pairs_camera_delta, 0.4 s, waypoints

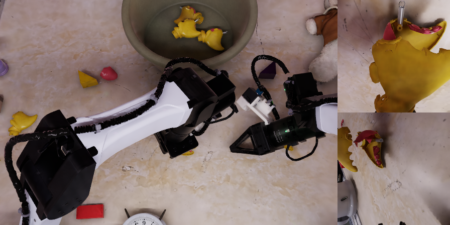R 157 80 829, -79 34 51, 55 0 84, 16. L -10 64 810, -24 34 91, 45 87 -21, 21. Camera 850, -4 -39 -92

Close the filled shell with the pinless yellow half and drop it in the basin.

R: position x=+0 y=+0 z=-1 rotation rx=+0.4 ry=+0.3 rz=-0.3 grip=-1 | L: position x=+1 y=+4 z=+2 rotation rx=+2.7 ry=+0.6 rz=+1.1 grip=-11
